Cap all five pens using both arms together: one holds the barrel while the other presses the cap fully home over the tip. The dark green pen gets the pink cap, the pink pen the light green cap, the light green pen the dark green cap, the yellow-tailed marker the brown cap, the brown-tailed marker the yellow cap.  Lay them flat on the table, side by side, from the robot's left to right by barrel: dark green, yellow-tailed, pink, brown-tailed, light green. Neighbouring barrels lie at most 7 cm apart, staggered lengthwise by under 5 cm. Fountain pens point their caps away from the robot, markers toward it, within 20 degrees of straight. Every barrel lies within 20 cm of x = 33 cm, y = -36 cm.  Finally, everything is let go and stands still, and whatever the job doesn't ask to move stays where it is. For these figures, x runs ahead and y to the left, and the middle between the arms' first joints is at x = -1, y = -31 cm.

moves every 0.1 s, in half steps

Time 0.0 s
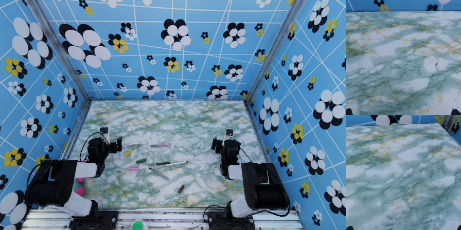C552 R575709371519541589598495481096 L418709373504543590600499496097

R487488491494494499500 L511486491494506502500
R473476484489486498500 L520472483489510505500
R446446468479472497500 L542434466478522509500
R420422456472460494500 L562408456468534513500
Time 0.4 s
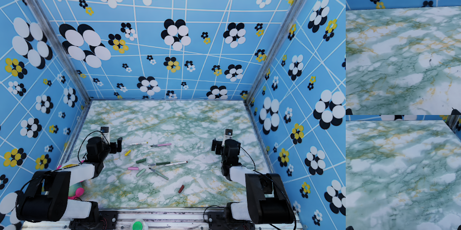C552 R571704368514546588599493487096 L421702370507547588600501491097

R398412446462448493460 L577396442454544517460
R391422432451444490460 L580414421440548521460
R392444415439442486460 L581440399428550524460
R394454404435442484475 L578454384423552528475
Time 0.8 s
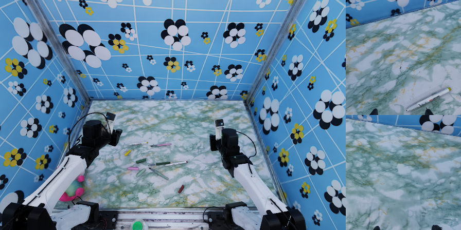C552 R554684363492557582598490517042 L435678365522561576594507468042

R397452397434440482484 L573450380426552528485
R399444393439442482500 L568444383430550528500
R405444394442442482500 L555454392438544525500
R410448396443444481500 L542464398443538522500
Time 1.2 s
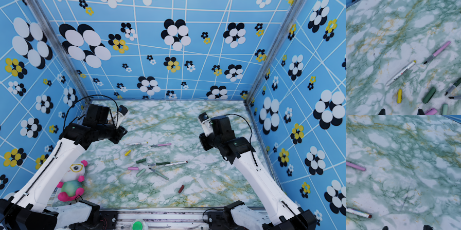C552 R535670352474575561587491548032 L447664354529580552583506444033

R427456404449452483500 L525480413452530518500
R440460413454458484500 L516484428462524515500
R462474425464468487500 L506496446473514510500
R474480436470476490500 L501502461481510507500
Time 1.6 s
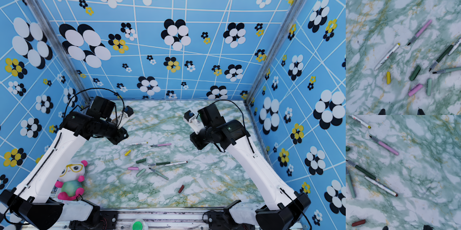C552 R524662343469586541575496566032 L450661346528589536576502435033

R489492453479486492500 L500504474488506503500
R496494467485490495500 L502500485491504501500
R499498477492494498500 L504496491
R499496484496496500500 L505494492
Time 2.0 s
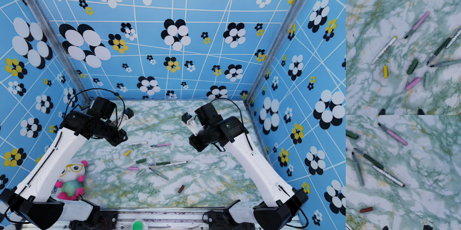C552 R524662340470589534573498568032 L450661344527591532576501435033

R497492488 L506494494
R498492489 L504496495
R497492492
R497492495
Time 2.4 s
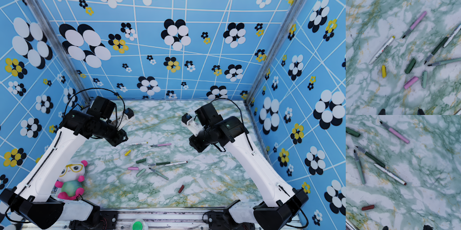C552 R524662339470590533572499569032 L450661343528591531575500434033

R498492497
R499494498
hold
hold
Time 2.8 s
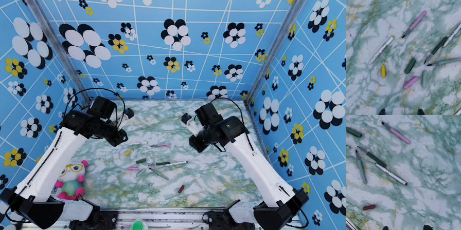C552 R523662338469589532572500569032 L450661343528591531575500434033

hold
R493514500500490496500 L494522506499500503500
R486530500500482493500 L488544510498498504500
R474568500498464485500 L475592520492496510500
R465604505496448479500 L466628529489496512500
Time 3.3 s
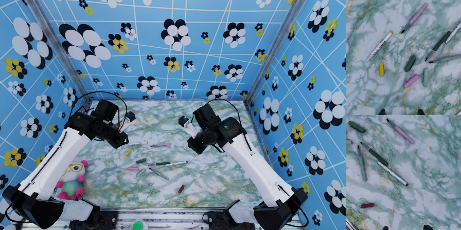C552 R521665337469590529564497577032 L449669343525593526574498433033

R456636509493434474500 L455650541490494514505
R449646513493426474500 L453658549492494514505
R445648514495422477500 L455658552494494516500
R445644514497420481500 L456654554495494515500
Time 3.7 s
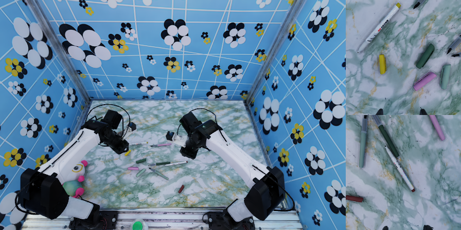C552 R514687338475596513532496595032 L443695347518597515576496436037

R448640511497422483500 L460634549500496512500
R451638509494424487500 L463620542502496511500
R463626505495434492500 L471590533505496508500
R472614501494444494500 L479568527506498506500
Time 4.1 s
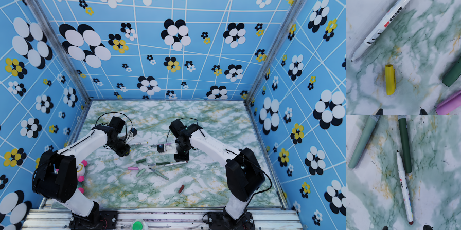C552 R507707340479598502497498600032 L439713351514598512577497436037

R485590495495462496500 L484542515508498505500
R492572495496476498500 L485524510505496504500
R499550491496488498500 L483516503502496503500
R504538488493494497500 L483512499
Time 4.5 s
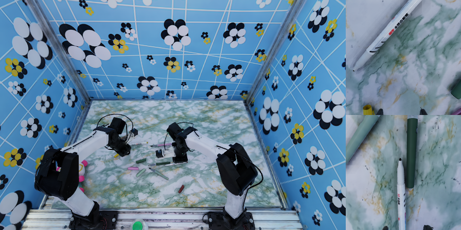C552 R505714341479598501484496599032 L439716354514598515577499436037

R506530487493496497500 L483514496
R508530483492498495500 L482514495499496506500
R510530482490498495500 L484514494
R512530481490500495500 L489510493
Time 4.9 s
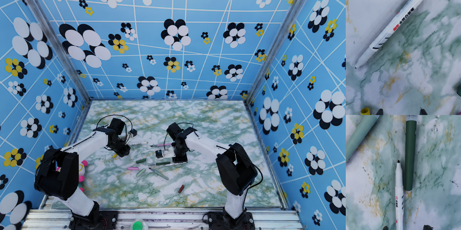C552 R505715341478598500483496599032 L438717353512598515578500437037

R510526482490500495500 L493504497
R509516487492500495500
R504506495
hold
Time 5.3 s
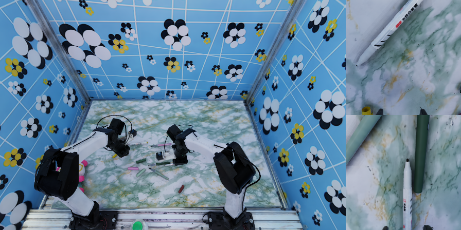C552 R506718339480598497483499599032 L437717353512598515578500437037

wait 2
R499512503 L480490494
R499526506 L459480491499498498500
R500538507 L427474482499496498500
R499544506 L410464474
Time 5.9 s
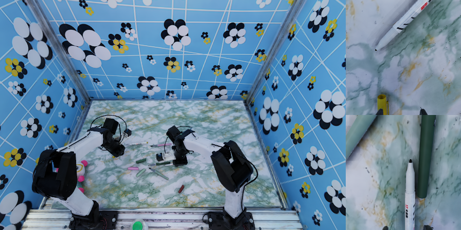C552 R506722339481598495483502599032 L428717353510598515581501441037

R499538506 L436484474501502497500
R496530509 L470506479502506496500
R495522510505500504500 L502514485500510496500
R496518509505500504500 L511504495501508494500
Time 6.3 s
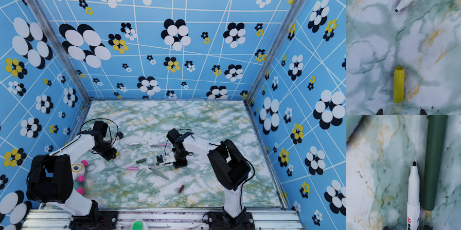C552 R506726339482598495483502598032 L420718349509599513581500441037

R496516509 L513490509506506494500
R498516508 L513490509506504494500
R498514508 L513490506504504495500
R498514508 L513490506504504495500
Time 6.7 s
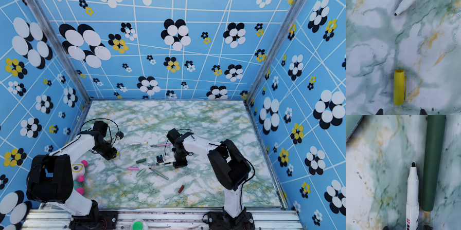C552 R506726339481598495483501598032 L421718349510598514580500440037

R500516507 L510490505
R500514507 L508492505
R500514507504500502468 L505492504
R500514507504500502468 L503492505
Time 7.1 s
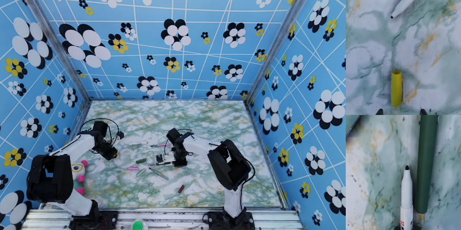C552 R505726340480598497482499598011 L421718349512598514580499440037

R503514501500502500487 L500492504
R504514500499502498491 L500492504
R504508500499502498491 L500494504
R504504500499502498491 L499496503
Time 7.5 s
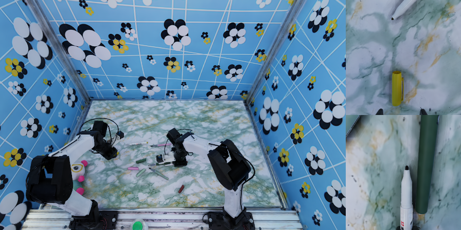C552 R505726340480598497482499598009 L421717350512598515580499440037

R506480498
R506454498
R511418495513492506491
R517382494525482513491
R527372487549464526491
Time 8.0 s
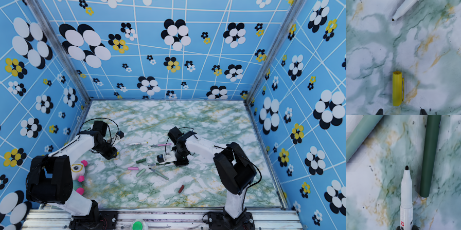C552 R506717338477597501477494597009 L421717350512598515580500440037

R539386480567452531491
R540424477569450527491
R527444495569454523491
R508464516558466518491
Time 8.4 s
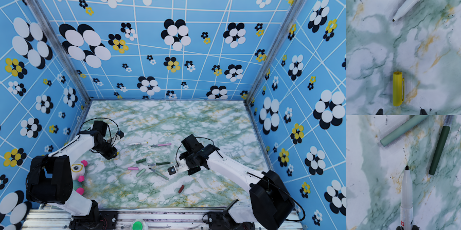C552 R514708330463591519458465584009 L421717350512598515580500440037

R499480524547476515491
R494482528532486510491
R492476529524494508491
R491468527520498509491
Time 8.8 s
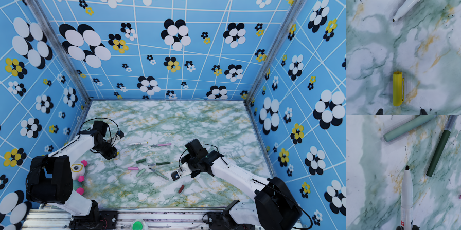C552 R514710331459588525451456575009 L421717350512598515580500440037

R493470523515500509491
R496472519511502507491
R496474517511502507491
R496476512509502506491
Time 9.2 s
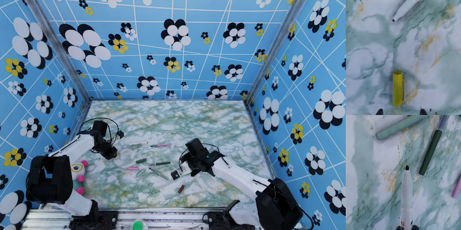C552 R514708332457586528452452573009 L421717350512598515580500440037

R496482509508502505491
R499490506
R500498504
hold
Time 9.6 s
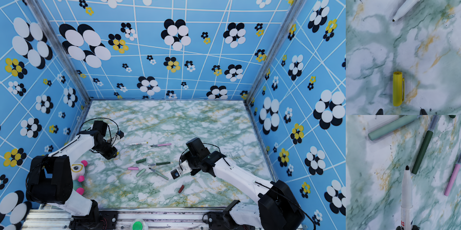C552 R513706333455584530453449572009 L421717350512598515580500440037

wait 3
R503506501498500501491 L495516503
R503512501497500502491 L488532507500504500500
R503512501 L490546506
R500512496 L493560500
R497512492495496503491 L495564492493500500500
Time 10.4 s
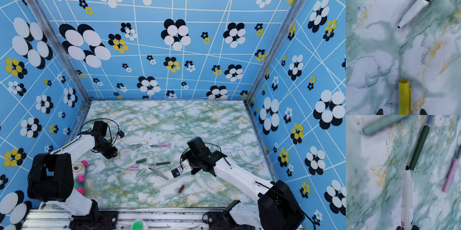C552 R514706335455583532455448573009 L421720352512598518578502438037

R496512490494496502491 L495558489493500500500
R496512490494496502491 L496548490
R496510490 L496544490
R497508492 L497540488494498499500
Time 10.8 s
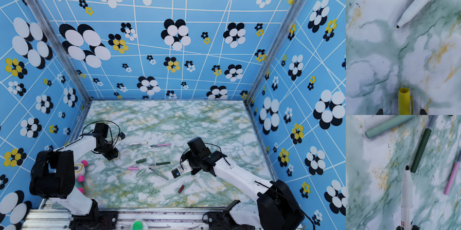C552 R514707334454583530455449573009 L421723353512598518578502437037

R500506496 L496536486493498500500
L497532483492498498500
L495530482490498499500
L495530482490498499463
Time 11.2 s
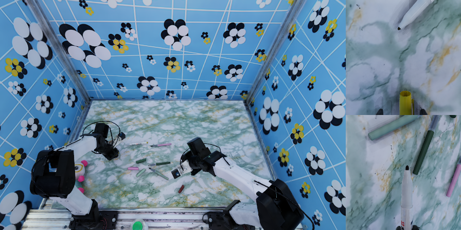C552 R514707333453584529454449573009 L421724353512598519578502437026

L495528482490498499463
L497524483493498500486
L496520479490498499491
L496514479490498499491
